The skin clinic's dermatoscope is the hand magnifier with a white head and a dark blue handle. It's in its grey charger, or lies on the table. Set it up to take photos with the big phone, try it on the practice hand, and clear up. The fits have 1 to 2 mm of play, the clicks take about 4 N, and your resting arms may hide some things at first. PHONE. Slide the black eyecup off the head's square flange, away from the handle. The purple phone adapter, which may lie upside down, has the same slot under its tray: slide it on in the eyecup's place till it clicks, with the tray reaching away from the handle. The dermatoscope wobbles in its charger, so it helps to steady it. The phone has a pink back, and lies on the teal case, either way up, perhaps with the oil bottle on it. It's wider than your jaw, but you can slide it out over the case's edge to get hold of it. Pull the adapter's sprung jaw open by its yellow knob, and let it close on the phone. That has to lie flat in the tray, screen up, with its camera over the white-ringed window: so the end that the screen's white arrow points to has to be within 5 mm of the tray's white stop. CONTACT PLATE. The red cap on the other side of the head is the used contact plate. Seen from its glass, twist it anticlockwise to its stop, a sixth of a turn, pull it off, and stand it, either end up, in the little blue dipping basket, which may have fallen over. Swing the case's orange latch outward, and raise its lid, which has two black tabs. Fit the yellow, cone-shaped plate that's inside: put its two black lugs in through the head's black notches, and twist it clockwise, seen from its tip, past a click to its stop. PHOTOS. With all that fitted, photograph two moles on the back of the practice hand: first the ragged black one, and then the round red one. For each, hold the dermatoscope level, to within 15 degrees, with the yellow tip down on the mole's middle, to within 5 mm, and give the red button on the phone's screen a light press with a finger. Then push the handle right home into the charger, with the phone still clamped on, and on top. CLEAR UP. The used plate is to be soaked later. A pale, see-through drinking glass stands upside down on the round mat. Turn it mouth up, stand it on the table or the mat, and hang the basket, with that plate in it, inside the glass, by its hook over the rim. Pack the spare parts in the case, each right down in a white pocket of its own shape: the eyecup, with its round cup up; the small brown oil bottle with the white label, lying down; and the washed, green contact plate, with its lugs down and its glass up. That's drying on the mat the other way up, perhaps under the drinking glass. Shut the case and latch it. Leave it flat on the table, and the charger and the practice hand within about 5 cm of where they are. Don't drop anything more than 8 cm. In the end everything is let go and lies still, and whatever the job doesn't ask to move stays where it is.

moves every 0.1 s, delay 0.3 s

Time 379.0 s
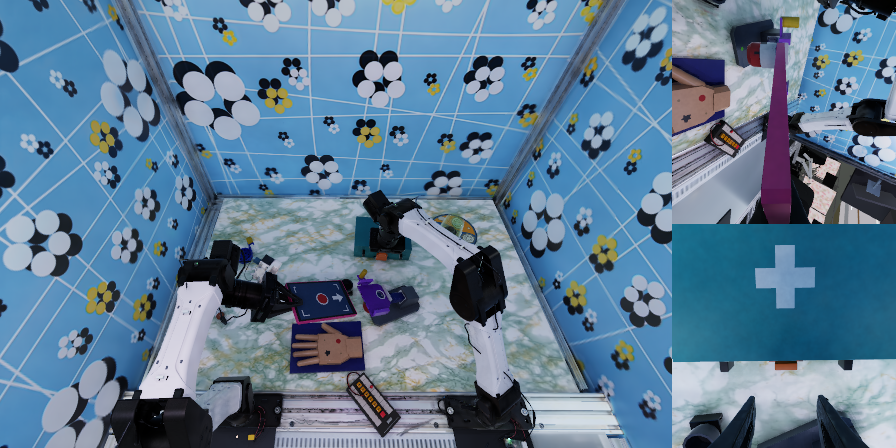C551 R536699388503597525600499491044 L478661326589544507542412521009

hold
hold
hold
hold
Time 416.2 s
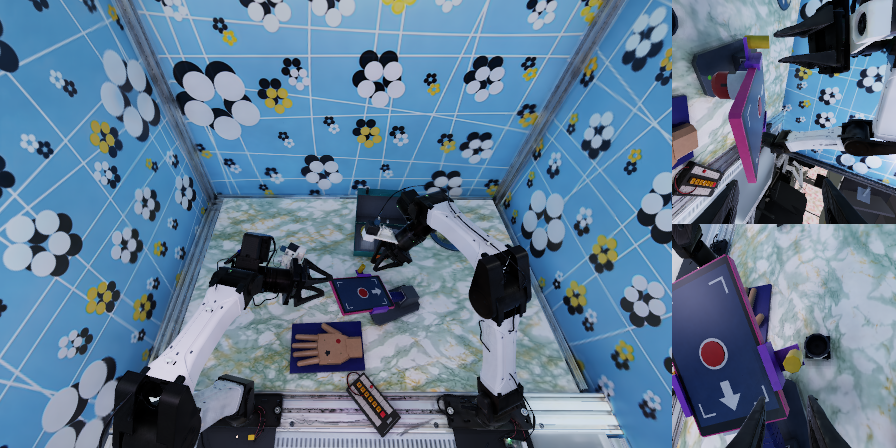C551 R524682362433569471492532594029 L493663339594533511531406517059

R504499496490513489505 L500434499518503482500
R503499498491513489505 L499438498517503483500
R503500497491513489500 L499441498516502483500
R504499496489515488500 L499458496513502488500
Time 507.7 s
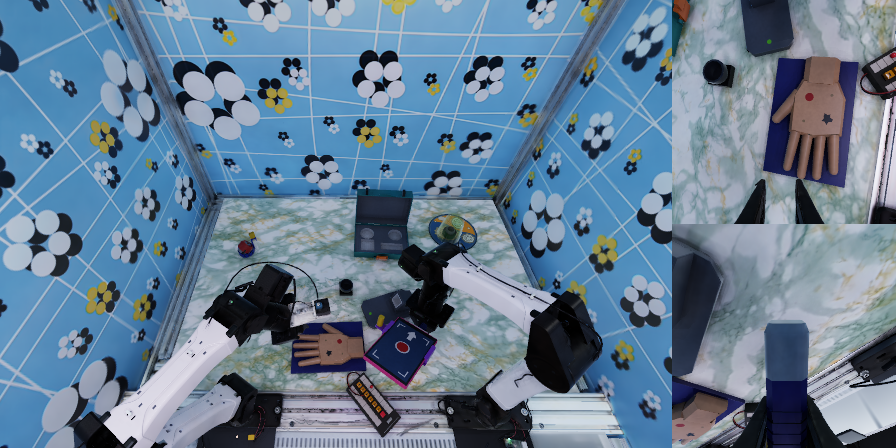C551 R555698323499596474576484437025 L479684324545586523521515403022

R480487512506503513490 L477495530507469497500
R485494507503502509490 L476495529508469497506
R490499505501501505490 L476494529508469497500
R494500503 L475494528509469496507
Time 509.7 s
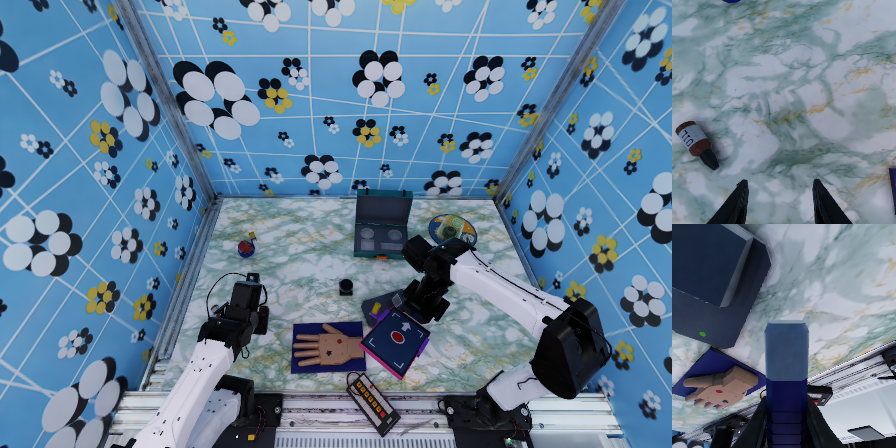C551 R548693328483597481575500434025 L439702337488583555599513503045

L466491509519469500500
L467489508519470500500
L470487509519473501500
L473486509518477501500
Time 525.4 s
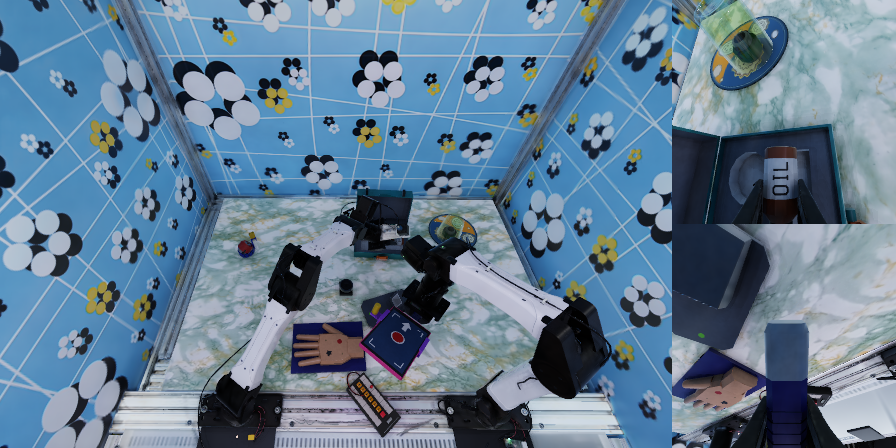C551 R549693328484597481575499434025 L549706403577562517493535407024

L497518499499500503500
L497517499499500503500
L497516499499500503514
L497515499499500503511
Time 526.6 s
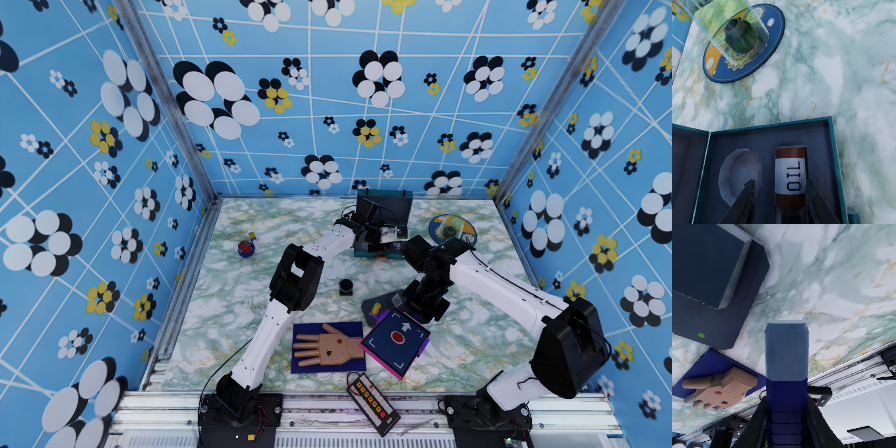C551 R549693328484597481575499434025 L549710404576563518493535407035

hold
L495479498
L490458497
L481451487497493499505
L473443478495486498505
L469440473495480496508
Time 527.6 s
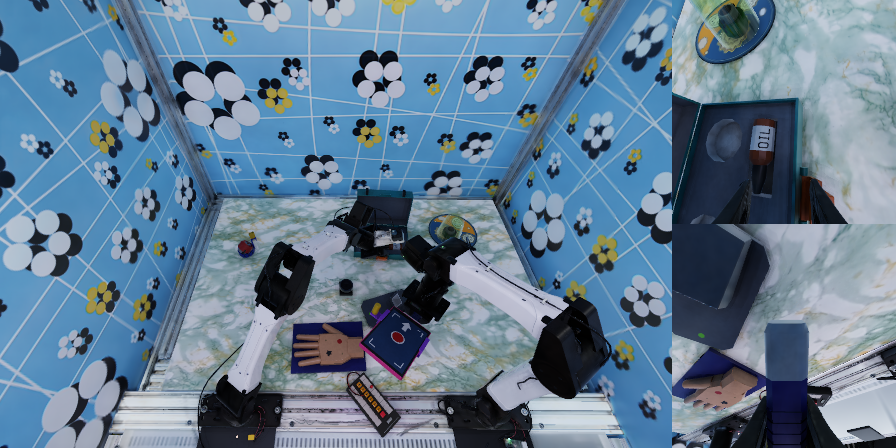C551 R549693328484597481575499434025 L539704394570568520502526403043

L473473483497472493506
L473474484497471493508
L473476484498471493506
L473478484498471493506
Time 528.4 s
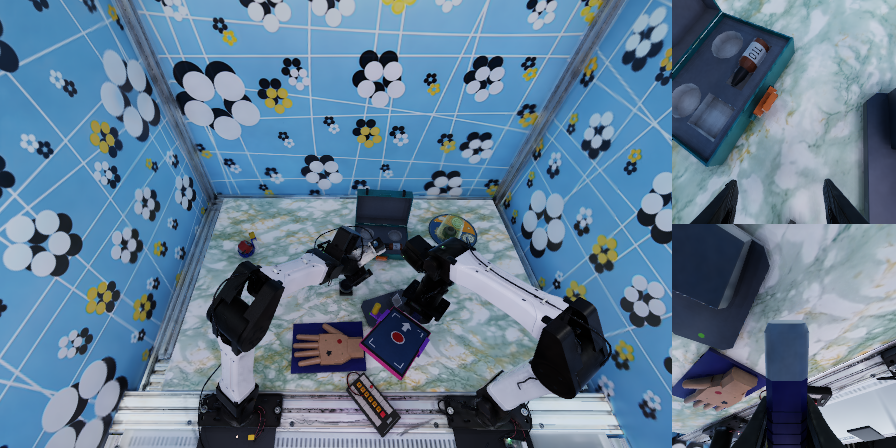C551 R549693328484597481575499434025 L520703374555574539548511413061

L482483494500479494500
L483484495500480494500
L481486491499481495500
L486485494500486495500
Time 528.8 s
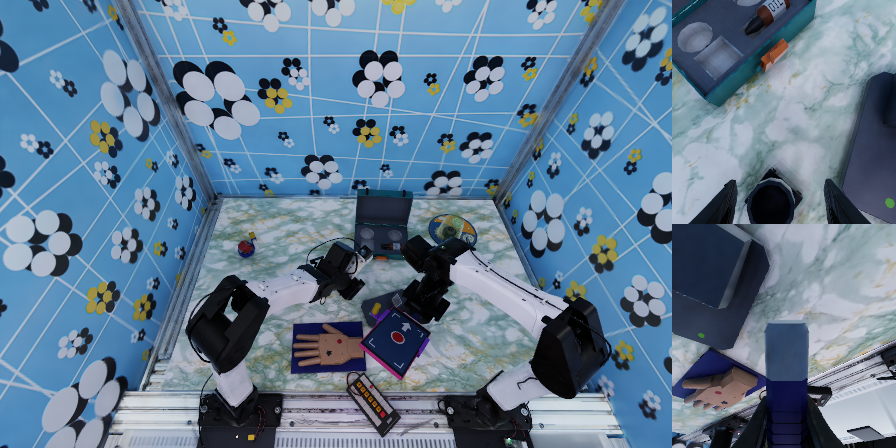C551 R549693328484597481575499434025 L512704367546576546566505425061

L488485496501487496500
L487487495500488497500
L487488494500489497500
L488488494500490498500
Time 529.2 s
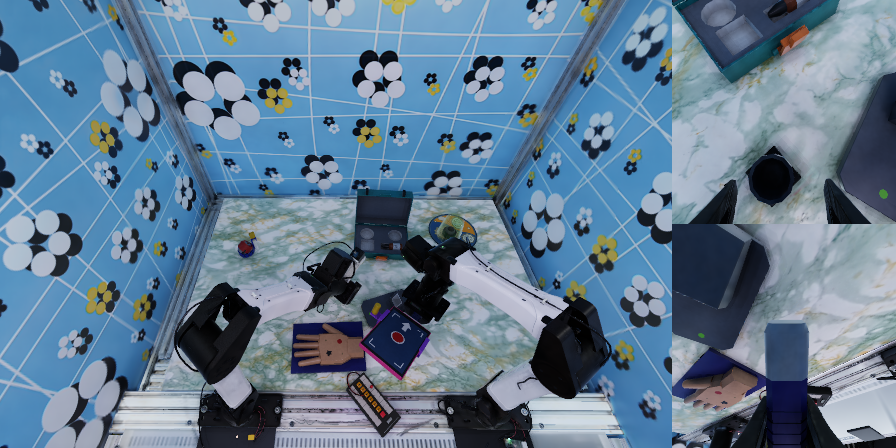C551 R549693328484597481575499434025 L508704363541576550576502435061

L488489495500490498500
L489490494499491498500
L488491494499491499500
L488490494499492499500
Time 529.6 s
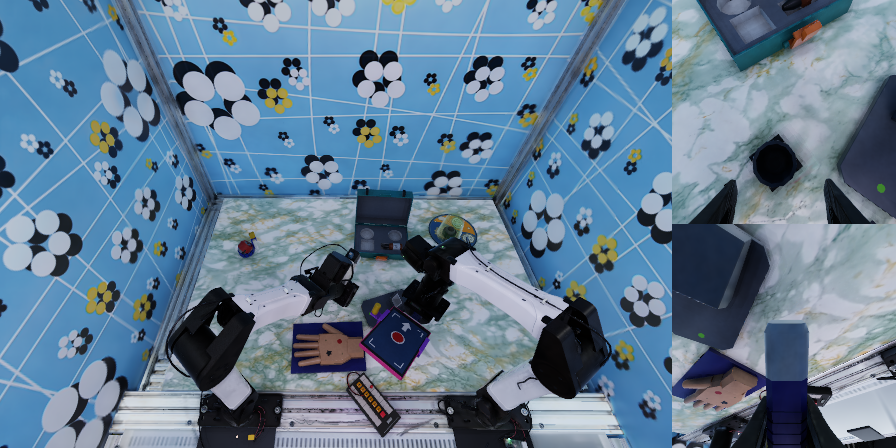C551 R549693328484597481575499434025 L506704361538576552581500441061

L490490496500493499500
L492490498501495499500
L494490500501496499500
L495490500501497499500
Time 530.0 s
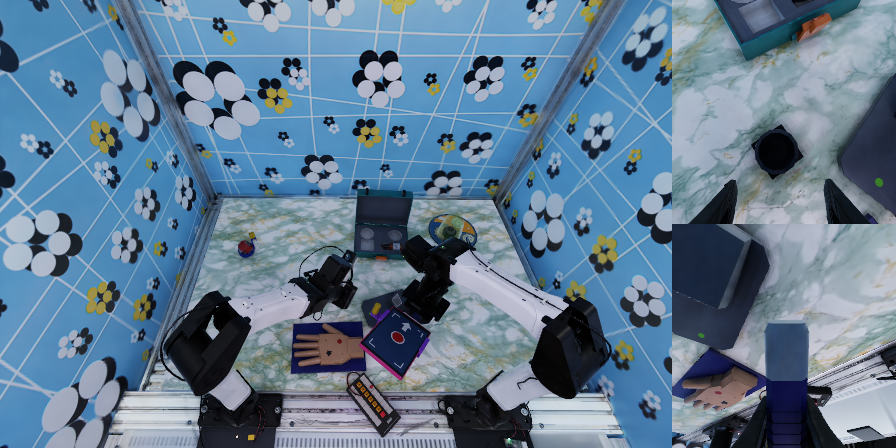C551 R549693328484597481575499434025 L504704359536577553584498446061

L495490500502497499500
L495490500502497500500
L496491500502497500500
L497494500
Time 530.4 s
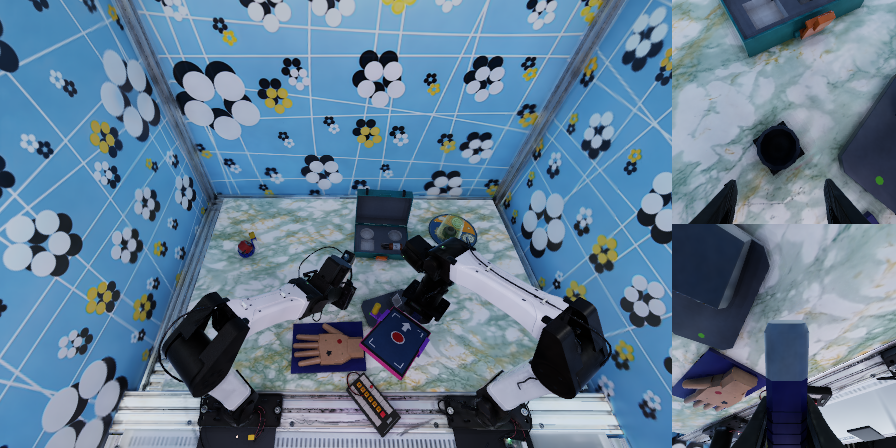C551 R549693328484597481575499434025 L503704359535577553585498447061

L499498500
hold
hold
L501499501
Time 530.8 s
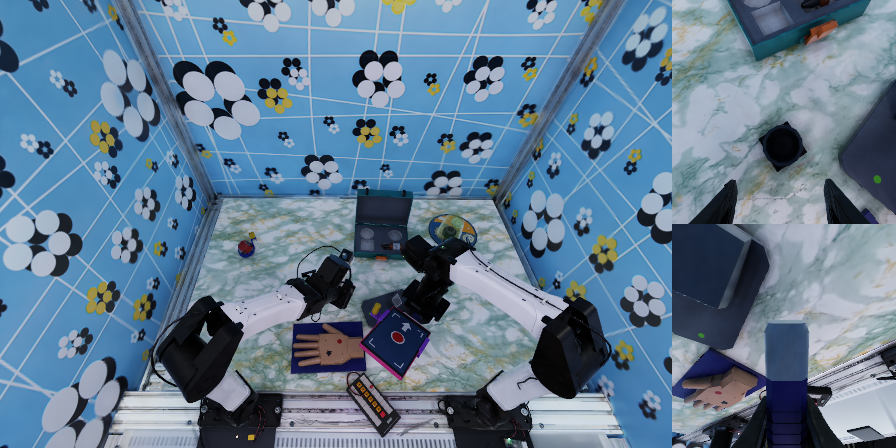C551 R549693328484597481575499434025 L502702359534576555586498449061

L501499501
L501499501
L501498501
L501498501
L501499501
L501499501
L505509507
L509518512
L510521514500499499500
L511523515
L511516515
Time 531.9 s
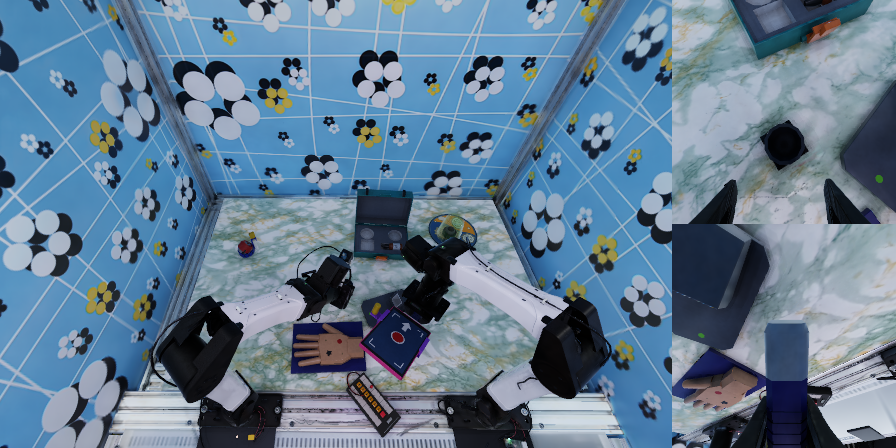C551 R549693328484597481575499434025 L502702359533577555586499450061

L511512516502499497500
L511509515502499497500
L510506514502499497500
L509504513503499497500
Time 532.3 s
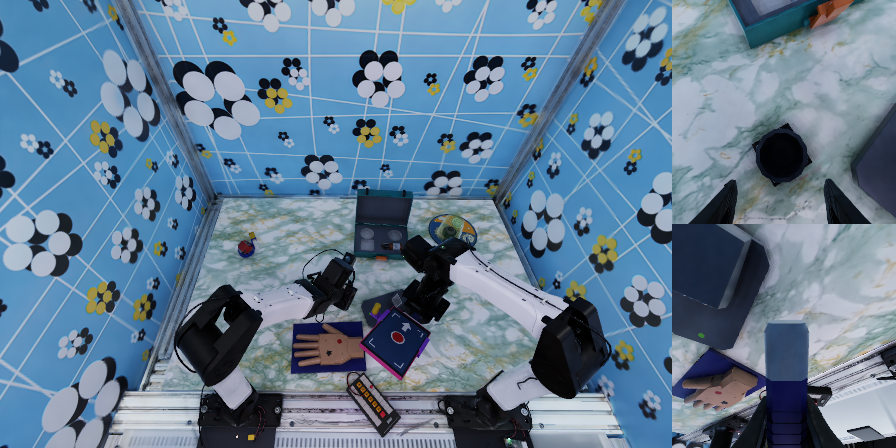C551 R549693328484597481575499434025 L504710361532578553586499450061

L509505513502499497500
L508507513
L508508513
L507506512
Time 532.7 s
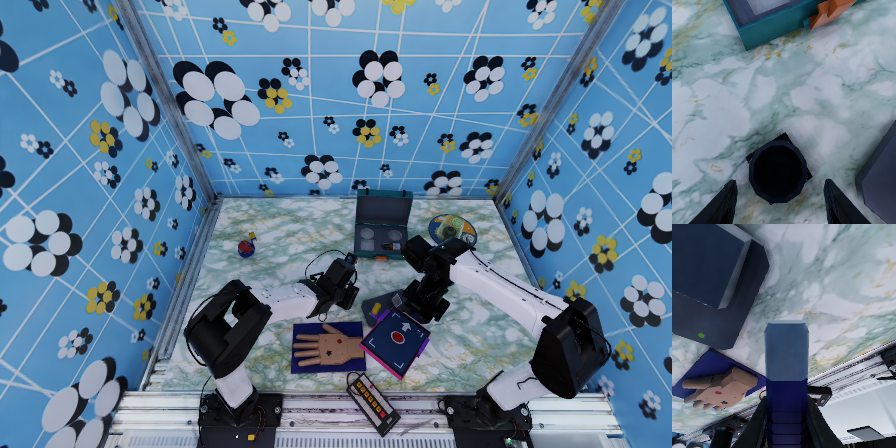C551 R549693328484597481575499434025 L506712363533578554586499450061

L505503511
L504501510
L503501509
L503502508
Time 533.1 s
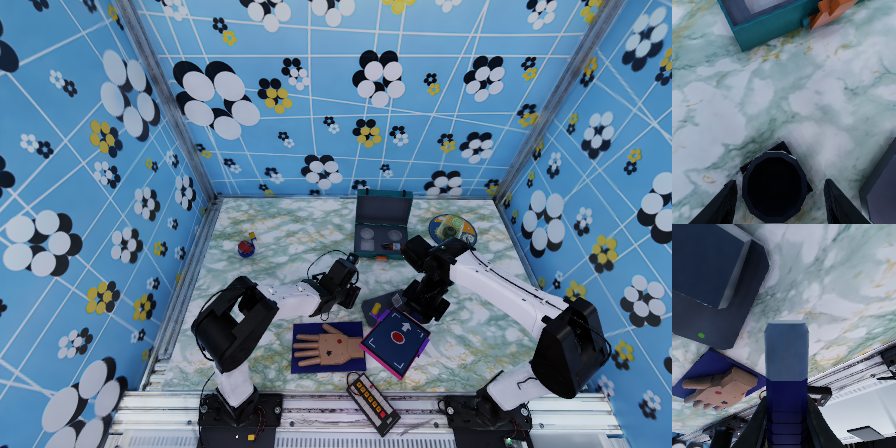C551 R549693328484597481575499434025 L507714364533578554586499450061

L503502508
L503502506
L502500504501500499494
L502500501500500499494
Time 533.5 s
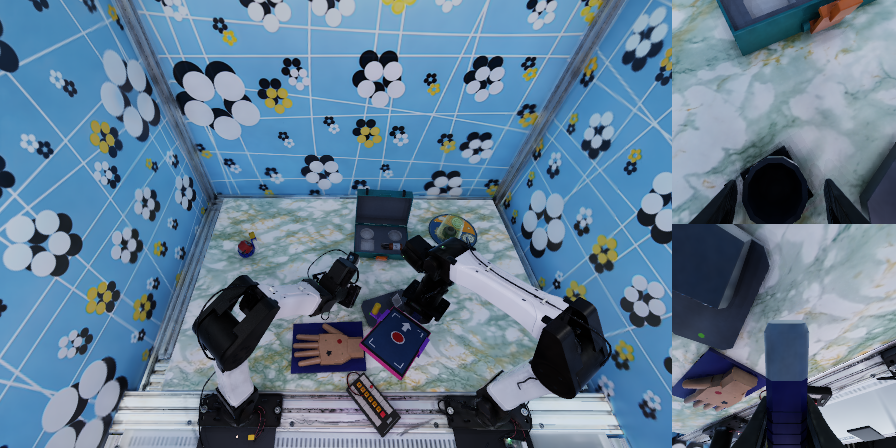C551 R549693328484597481575499434025 L507714365533577555587499450061

L501500500500500499488
L501501500500500500488
L500501499500501500488
L500501499499501500488
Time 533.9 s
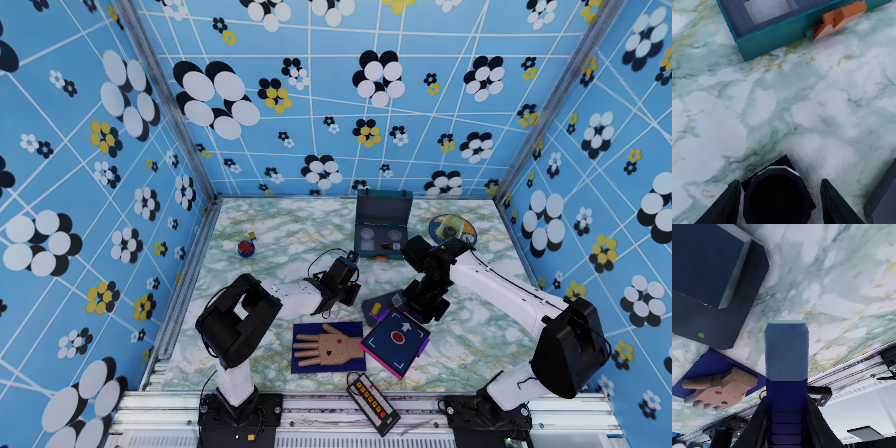C551 R549693328484597481575499434025 L508714367533576556587498451055

L500501499499501500488
L500501499499501500488
L500501499500500501494
L500501498500500501494
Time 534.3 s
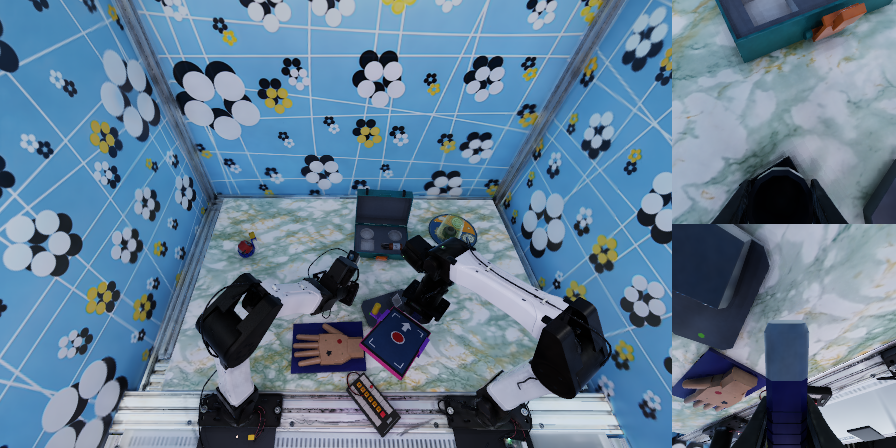C551 R549693328484597481575499434025 L508714367534576556587498451042

L500501498500500501494
L499501499500500501504
hold
hold
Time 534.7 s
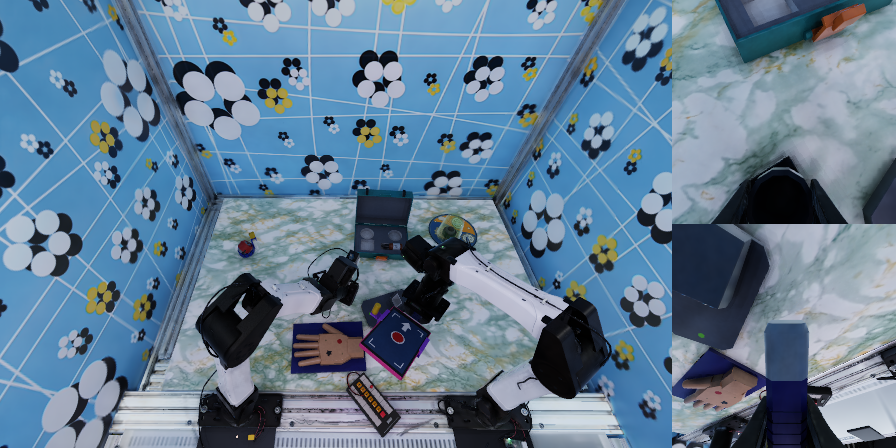C551 R549693328484597481575499434025 L508714367534576556587497450042

hold
L499493499
L499486499
L498479499
L498471500
L506462516501501499500
L514456533
L519460541502503499500
L516476539499503501500
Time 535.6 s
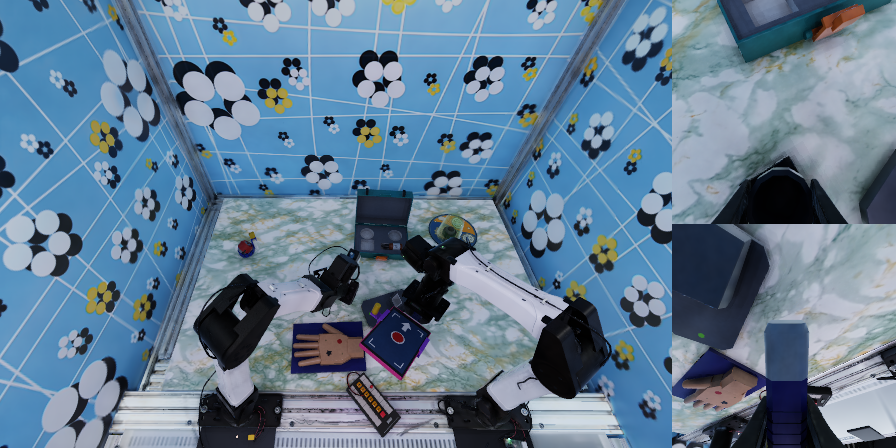C551 R549693328484597481575499434025 L508712367533577554587498450042

L509495526496504504500
L510502524495505504500
L512500527496505503500
L514496530497505502500
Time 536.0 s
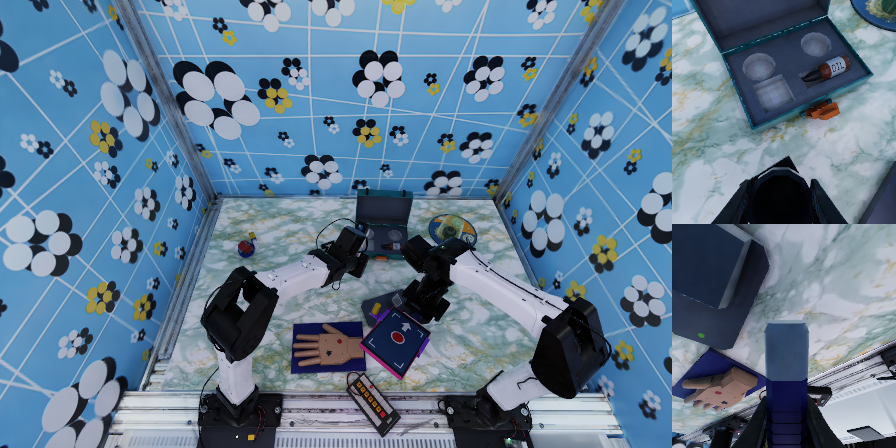C551 R549693328484597481575499434025 L515697382536572559587497450042

L515498532498505502500
L514502531498505502500
L513505529498504502500
L507507518497504502500
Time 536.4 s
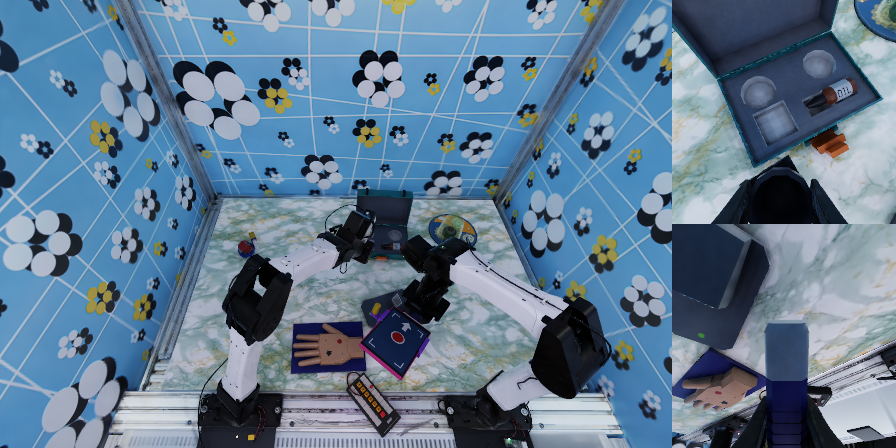C551 R549693328484597481575499434025 L520696392536574556585498448042

L505509513497503501500
L504510510498503501500
L505509512499503500500
L504509511499503500500
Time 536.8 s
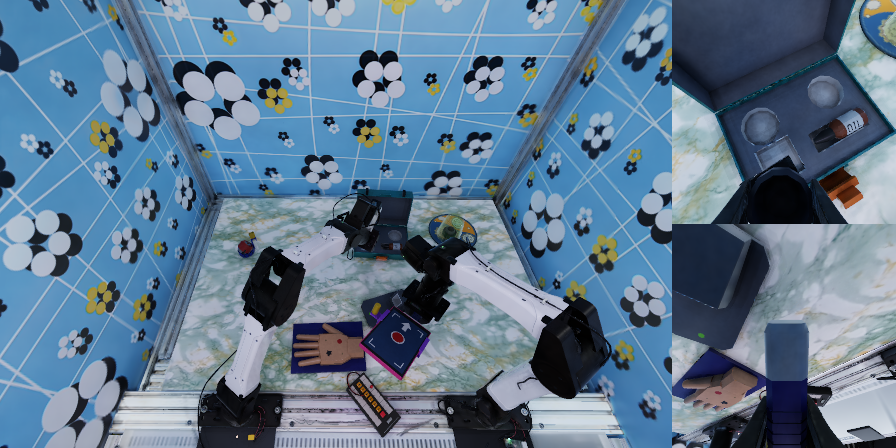C551 R549693328484597481575499434025 L525697402537575556584499446042

L503506508
L501505504
L500505501
L500507500
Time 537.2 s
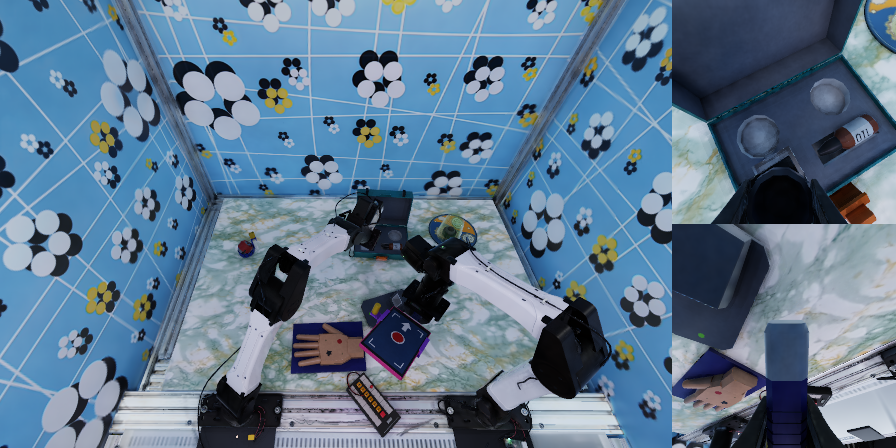C551 R549693328484597481575499434025 L526701406537576554584498445042

L500509500
L500512500
L499512500
L499512500
L499510499
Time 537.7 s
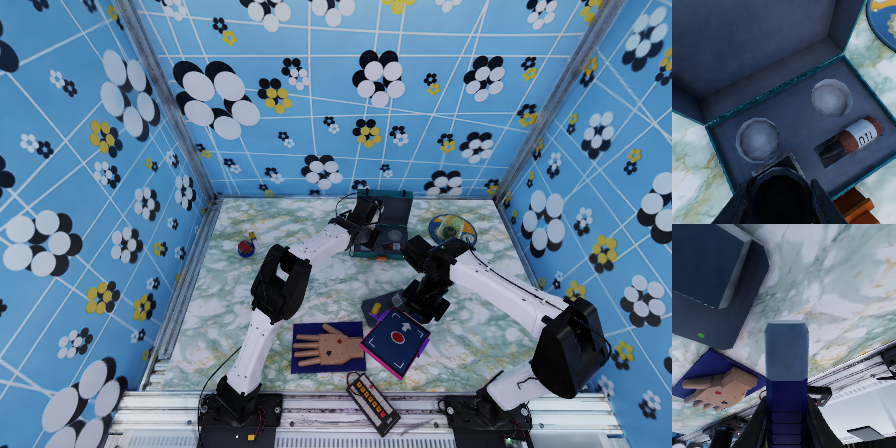C551 R549693328484597481575499434025 L527702406537576554583498445042

L499508500
L499508500
L499508499
L499507499
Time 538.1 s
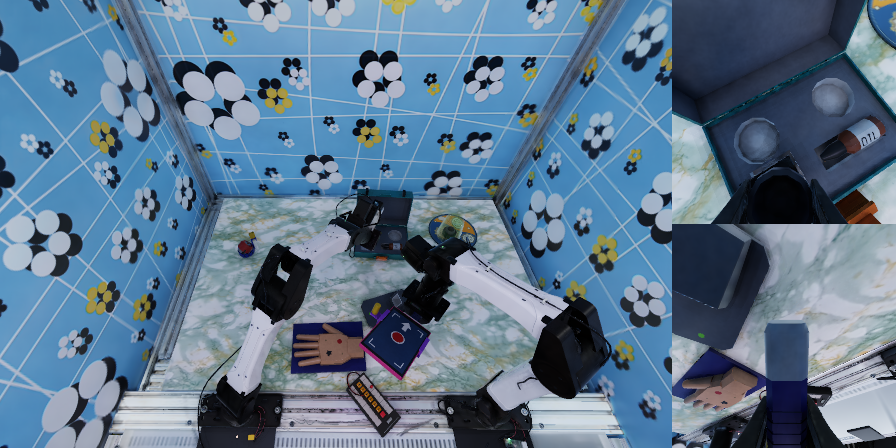C551 R549693328484597481575499434025 L527703406537576554583498445042

L499505499
hold
hold
hold
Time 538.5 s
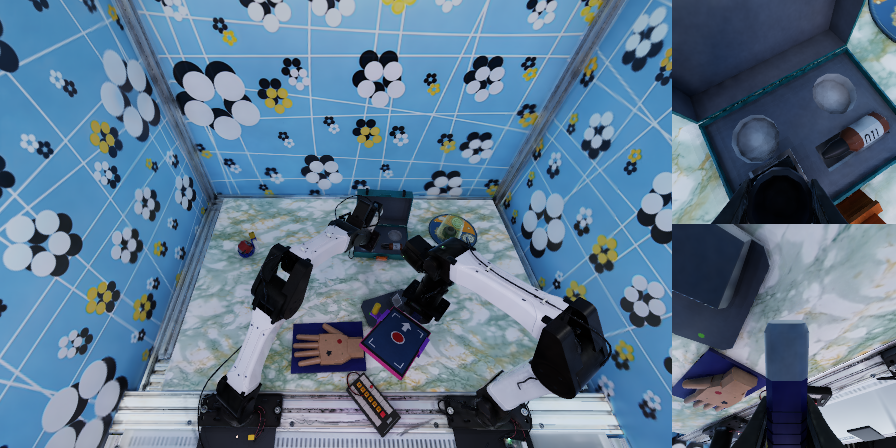C551 R549693328484597481575499434025 L527705406538576553583498444042

hold
hold
L500502500
L500503501502500499500
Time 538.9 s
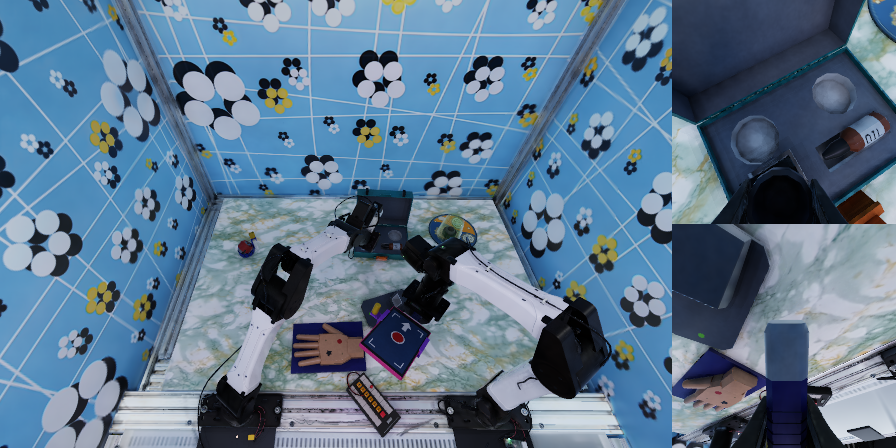C551 R549693328484597481575499434025 L527705406538576553583498444042

L500505501
L500505501503501499500
L501499503503501498500
L501495504503500498500
L501497503503500498500
L501501502
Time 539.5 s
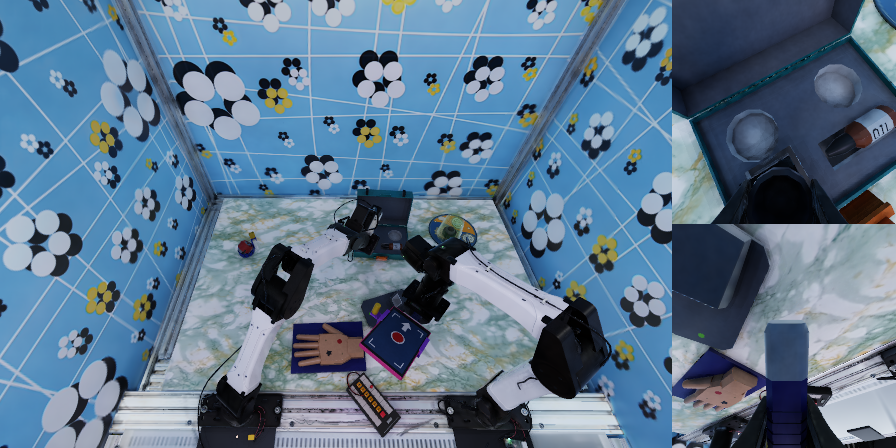C551 R549693328484597481575499434025 L526708406538576553582498443042

L501503501
L501503501
L502505501
L502507501
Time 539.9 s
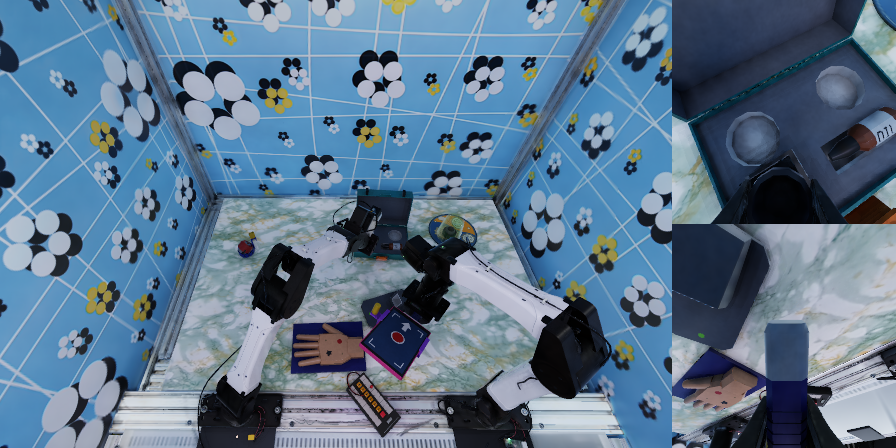C551 R549693328484597481575499434025 L526709406539574554582498443042

L501507501
L501505500
hold
hold
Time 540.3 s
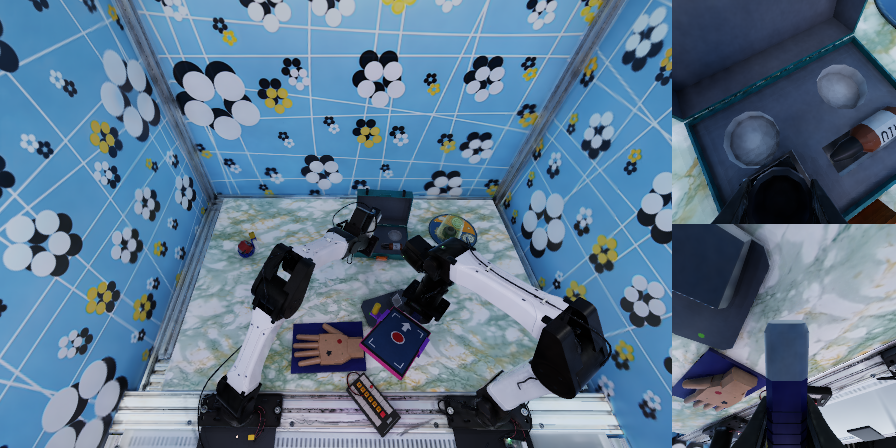C551 R549693328484597481575499434025 L526710406540573555582498443042

hold
hold
hold
hold
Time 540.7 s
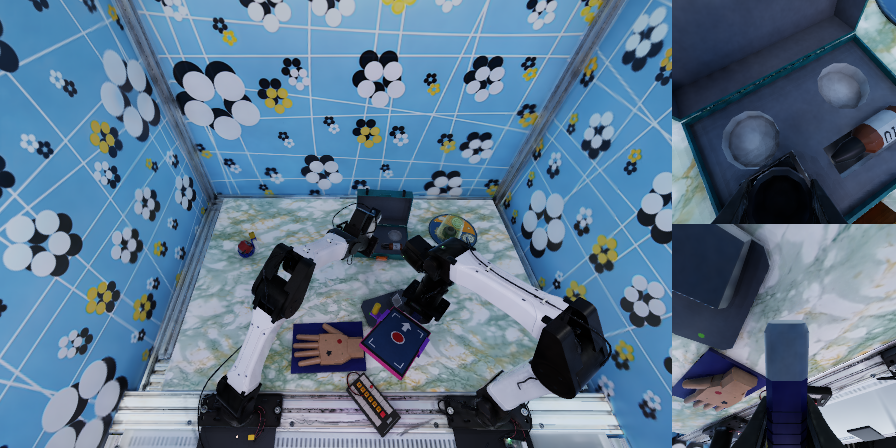C551 R549693328484597481575499434025 L526711407540573555582498443042

hold
L500501500499500501515
L500501499499500501515
L500501499499500501510
hold
L500497500
L501497500
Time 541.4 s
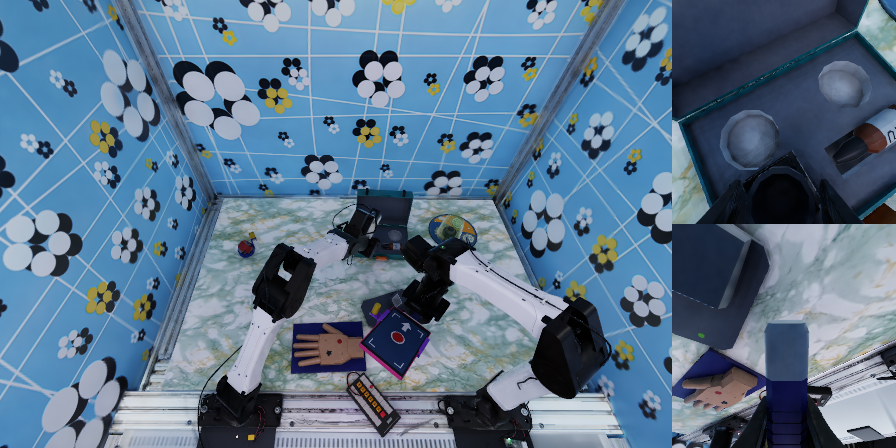C551 R549693328484597481575499434025 L526712407540573555582498443055

L501496500
L501495501
L499481499
L498466497
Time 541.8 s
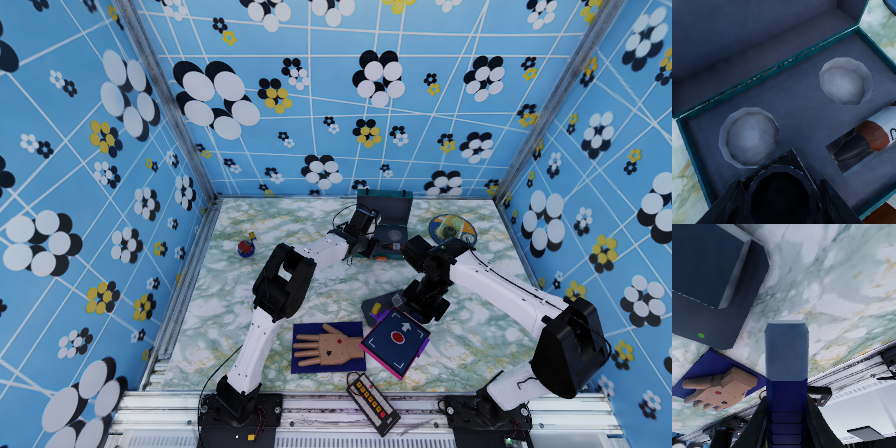C551 R549693328484597481575499434025 L526712406540574554582498443055

L496456495
L497457496502500498500
L499459499504500497500
L489456500504501498500
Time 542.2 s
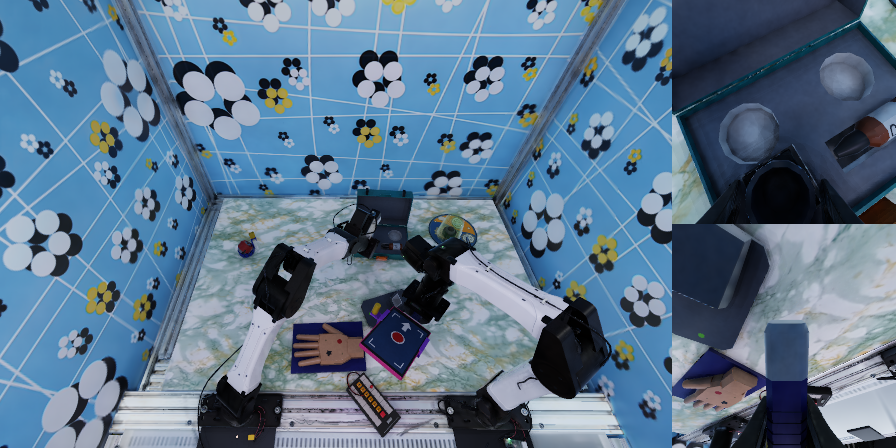C551 R549693328484597481575499434025 L526712405538576553582498443055

L478455500502502499500
L467449499501502500500
L473453501
L471455499501503500500
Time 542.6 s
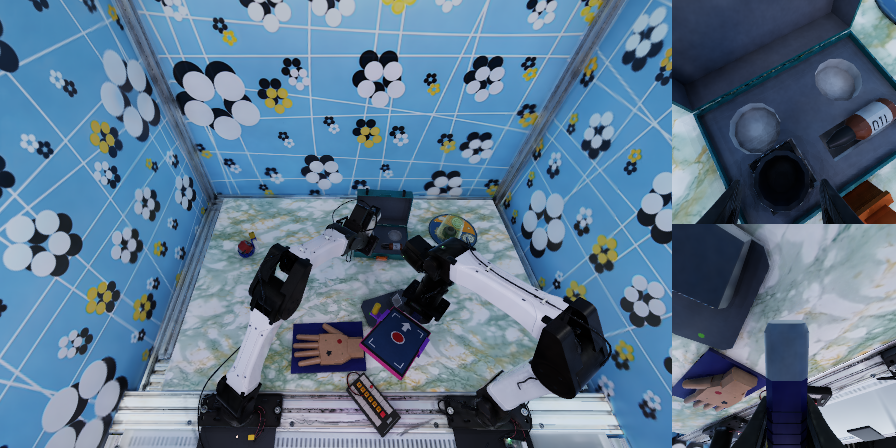C551 R549693328484597481575499434025 L524707404538577552582499442055

L471460495500504500500
L465460494498505501500
L473462495500504500500
R490502507499505501490 L470463496500504500500
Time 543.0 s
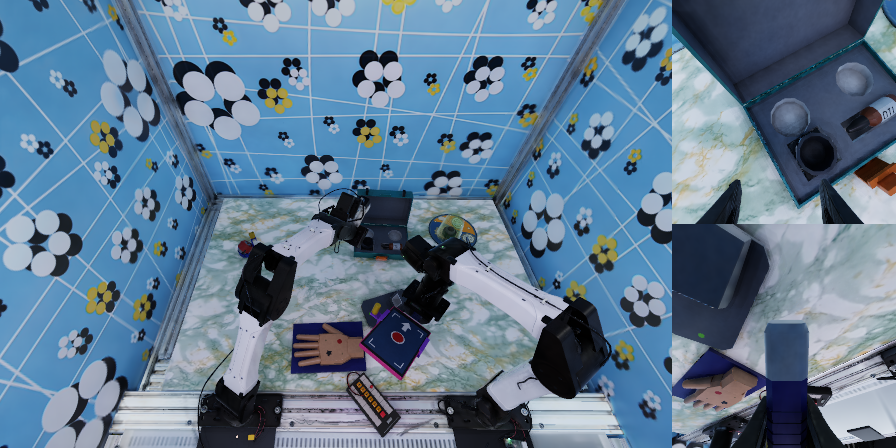C551 R549693328484597481575499434025 L514698406537578551582499442055

R481504513498510502490 L468465493500505500500
R473505520498514503490 L462465492499506501500
R475502519500512504490 L471467494500505500500
R472500519501513505490 L469469494500505500505
